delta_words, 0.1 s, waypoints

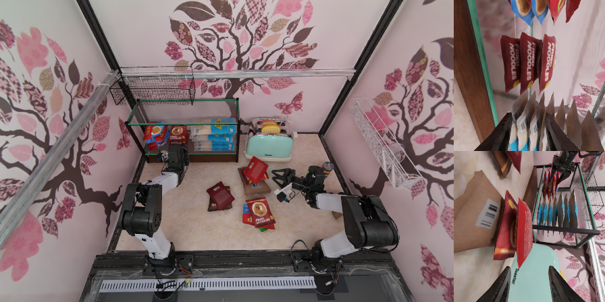R 223 754 471, -81 24 54, -19 -97 14, 47. L -232 724 619, -6 36 93, -1 -93 36, 40. Camera 883, -1 77 64, 100 1 0

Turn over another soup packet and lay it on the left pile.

R left 1 tipaway 0 open 1 L right 22 up 3 near 8 tipaway 1 cw 4 open 1
